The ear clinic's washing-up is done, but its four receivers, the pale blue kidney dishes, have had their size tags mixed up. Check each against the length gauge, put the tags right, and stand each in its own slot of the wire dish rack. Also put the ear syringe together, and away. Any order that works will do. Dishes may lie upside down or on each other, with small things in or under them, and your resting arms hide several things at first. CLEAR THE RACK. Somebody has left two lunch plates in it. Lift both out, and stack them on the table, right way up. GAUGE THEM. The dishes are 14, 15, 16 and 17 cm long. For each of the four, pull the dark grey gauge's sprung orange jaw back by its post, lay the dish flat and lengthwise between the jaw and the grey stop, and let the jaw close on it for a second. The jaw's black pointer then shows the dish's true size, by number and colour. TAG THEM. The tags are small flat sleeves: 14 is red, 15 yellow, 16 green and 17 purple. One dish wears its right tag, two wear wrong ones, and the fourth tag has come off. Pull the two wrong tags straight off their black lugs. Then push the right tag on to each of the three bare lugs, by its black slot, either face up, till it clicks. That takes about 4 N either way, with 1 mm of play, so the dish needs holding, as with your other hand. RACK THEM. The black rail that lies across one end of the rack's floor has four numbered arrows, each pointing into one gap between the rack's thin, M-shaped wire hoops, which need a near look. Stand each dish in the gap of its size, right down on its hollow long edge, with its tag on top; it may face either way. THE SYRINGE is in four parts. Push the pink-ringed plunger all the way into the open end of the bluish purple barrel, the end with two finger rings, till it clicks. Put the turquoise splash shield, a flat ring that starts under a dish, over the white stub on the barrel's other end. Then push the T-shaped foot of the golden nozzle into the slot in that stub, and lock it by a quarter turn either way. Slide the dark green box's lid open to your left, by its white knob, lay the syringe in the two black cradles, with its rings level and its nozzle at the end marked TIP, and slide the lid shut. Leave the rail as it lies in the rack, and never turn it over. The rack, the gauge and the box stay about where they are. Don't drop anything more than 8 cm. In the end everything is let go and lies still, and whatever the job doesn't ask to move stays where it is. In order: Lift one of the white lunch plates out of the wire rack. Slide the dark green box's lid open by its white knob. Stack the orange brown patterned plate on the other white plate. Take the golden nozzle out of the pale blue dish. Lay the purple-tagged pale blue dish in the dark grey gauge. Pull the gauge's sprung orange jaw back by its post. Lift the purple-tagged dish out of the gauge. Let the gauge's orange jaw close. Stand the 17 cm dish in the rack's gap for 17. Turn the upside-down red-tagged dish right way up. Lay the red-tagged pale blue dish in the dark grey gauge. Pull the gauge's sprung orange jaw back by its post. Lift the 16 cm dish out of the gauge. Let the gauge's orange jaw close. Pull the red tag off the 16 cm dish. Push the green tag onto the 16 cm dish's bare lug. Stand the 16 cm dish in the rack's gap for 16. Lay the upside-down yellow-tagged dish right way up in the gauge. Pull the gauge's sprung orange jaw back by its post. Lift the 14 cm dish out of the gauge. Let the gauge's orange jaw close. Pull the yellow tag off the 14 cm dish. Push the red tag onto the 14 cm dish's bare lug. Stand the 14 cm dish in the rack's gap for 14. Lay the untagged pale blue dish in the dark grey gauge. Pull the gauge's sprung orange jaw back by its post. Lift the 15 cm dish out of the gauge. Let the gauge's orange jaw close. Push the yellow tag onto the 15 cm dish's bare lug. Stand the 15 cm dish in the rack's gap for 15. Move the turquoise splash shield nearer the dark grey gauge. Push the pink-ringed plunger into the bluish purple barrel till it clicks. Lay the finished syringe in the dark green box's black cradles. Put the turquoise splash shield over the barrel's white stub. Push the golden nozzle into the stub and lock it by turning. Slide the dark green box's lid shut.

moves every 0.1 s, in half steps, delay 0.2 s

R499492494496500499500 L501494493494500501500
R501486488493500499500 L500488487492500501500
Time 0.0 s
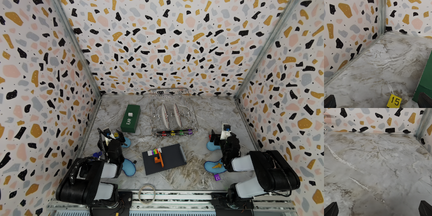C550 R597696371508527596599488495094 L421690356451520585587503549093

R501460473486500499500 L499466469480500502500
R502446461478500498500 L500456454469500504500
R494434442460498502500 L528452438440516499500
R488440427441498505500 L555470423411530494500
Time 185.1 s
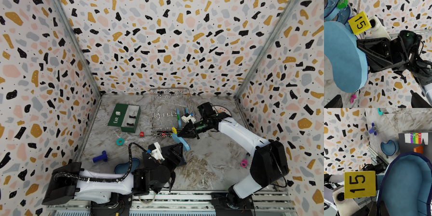C550 R520672340411543483543590503003 L521655320557511581523403497077

R504572485614438477498 L427570476523576650500
R501570488611436478498 L431596472524588632493
R499568492608436478498 L436592465524598615495
R499564492606434478498 L439578458529612593492
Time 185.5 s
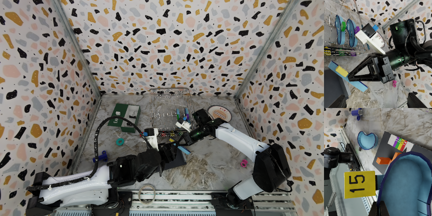C550 R519683335421559483540570559003 L510648320563536569570436470068

R498562496604432477498 L442566450531624575495
R498560499602430476498 L447576454541626552492
R497560500600430476498 L456592453545628533495
R497558500595430475498 L466626466550608514494
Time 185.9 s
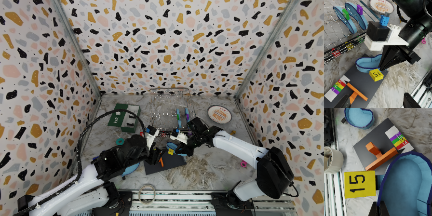C550 R518692330432572487515531594003 L497657321567557547569475432059

R496554502591432474498 L474646478550590498500
R498540499565452482498 L477642490551572486495
R499528494538472487498 L478622508553560481500
R502514504521492493498 L478598508530536488500
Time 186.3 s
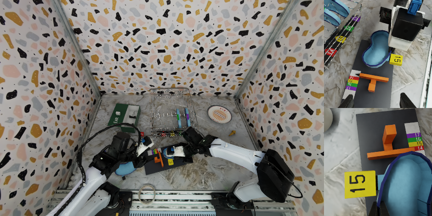C550 R516701325444582493478493597003 L486678320577558528537495407051

R500504513514500495498 L476588502504514495500
R501502516511504496498 L488550493498508496500
R502500517510504497498 L495524491498504496500
R502500514508504496498 L503512487499506494500
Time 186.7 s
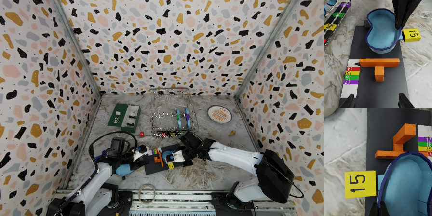C550 R516703324446584495468485593003 L481696323581555522526501403049

R502500514508506496498 L502512484496504495500
R501500511507506498498 L502514481494504495500
R501500508504504498498 L502516478491504495500
R501500506 L501514483491504495500
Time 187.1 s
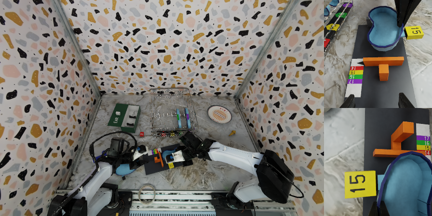C550 R516703325447585498468483593003 L481697324581554523525504403049

L499508489494502498500
L499506492
L499504494
L499504494
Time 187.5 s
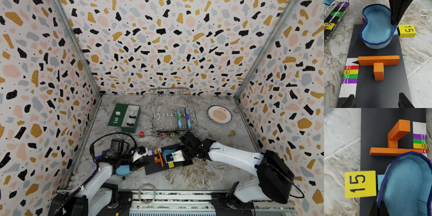C550 R516703326448585500469481593003 L481698322582553521523502403049

hold
hold
hold
hold
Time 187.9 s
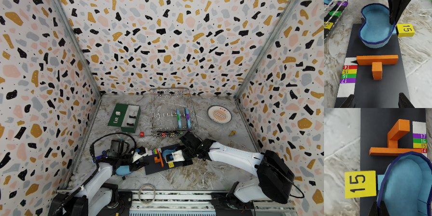C550 R517703326448585500469481593003 L481698322582553520523501403049

hold
hold
L509504507501498498500
L516506515
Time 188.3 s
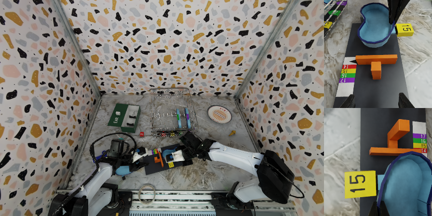C550 R517703326448585500469481593003 L481698322582553520523500403049

L537508531507494498500
L553508549511492496500
L557508554515488497500
L549504561516484495500
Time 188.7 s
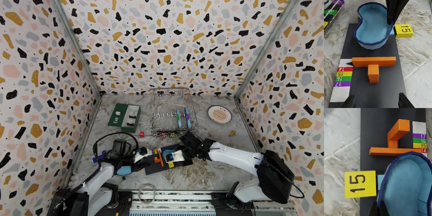C550 R517703326448585500469481593003 L484701321583553517521498402049

L537506544514488498500
L527514524507496501500
L516510515506496502500
L509502517506496502500
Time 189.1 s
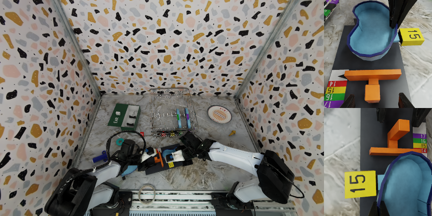C550 R517703326448585500469481593003 L491705323583553517521497402049

L505496519509494502500
L504494521510494500500
L504494521510494500500
L504494518507494501500
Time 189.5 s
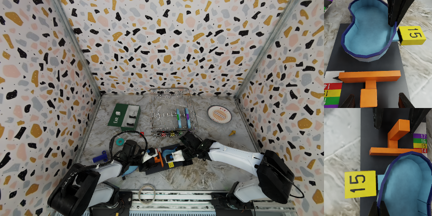C550 R517703326448585500469481593003 L493707323583554516521497402049

L502496514504496501500
L500498510
L501498508503498500460
L501496506503500500460
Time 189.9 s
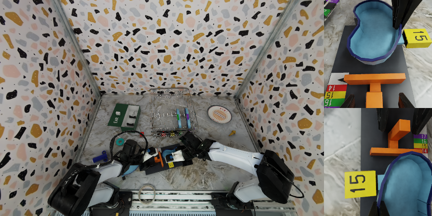C550 R516703326448585500469482593003 L493706325583553519523499403049

L502496504503500500478
L502496504503500500493
L502496504503500500493
L502496504503500500493
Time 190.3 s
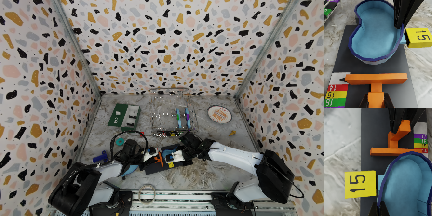C550 R516703326448585500469482593003 L493706325582553519523499403016

R484500501503504502498 L491498498
R470500499506506502498 L481498492500502500490
R460502497508506503498 L462502481500506500490
R457504497510506503498 L447504467497508500490
R468498508510508503498 L446500475498504499490
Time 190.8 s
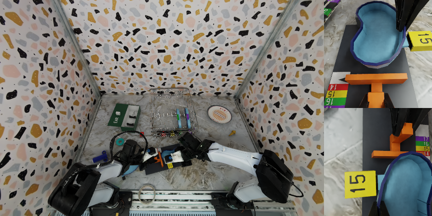C550 R514704324448585499469482593003 L492706325582554519523500403016

R479494514510508503498 L454498487500500500490
R486502522511508506498 L473496492
R486512522511506506498 L484496495
R484530521511506506498 L491496498
